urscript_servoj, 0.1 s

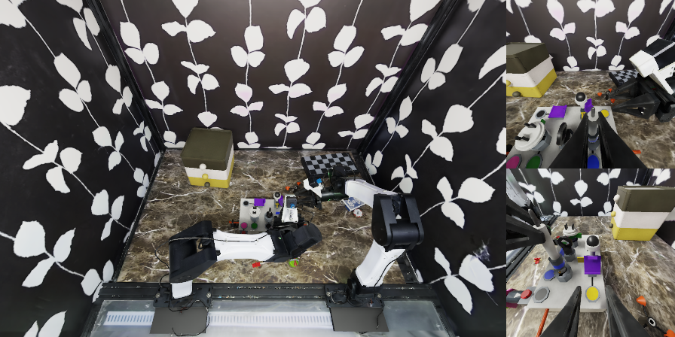R joints 4 105 64 -38 -70 -78, 332 -127 142, 3 94 -33, 100 -3 0, 33. L joints -75 105 68 -3 -68 -38, 262 -64 197, 97 -3 -26, -3 -100 1, 14. Camera -118 68 886, 63 -1 -77, 0 -100 1
servoj([0.0768, 1.8275, 1.1220, -0.6640, -1.2232, -1.3615]) # right
rq_move(163) # right
servoj([-1.3067, 1.8285, 1.1880, -0.0556, -1.1841, -0.6573]) # left
rq_move(217) # left

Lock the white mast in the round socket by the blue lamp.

rq_move(160) # right
servoj([-1.3064, 1.8364, 1.1640, -0.0077, -1.1754, -0.6477]) # left
rq_move(255) # left
